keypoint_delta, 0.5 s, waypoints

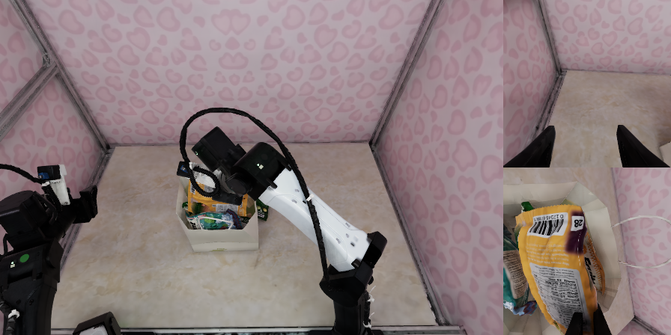R -71 555 422, -24 79 56, 21 -52 82, 9. L -441 578 411, -9 35 93, 100 0 9, 64. Camera 880, -1 77 64, 100 1 0

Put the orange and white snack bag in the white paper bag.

R502502498508501502506506494 L500500500496500500505500501
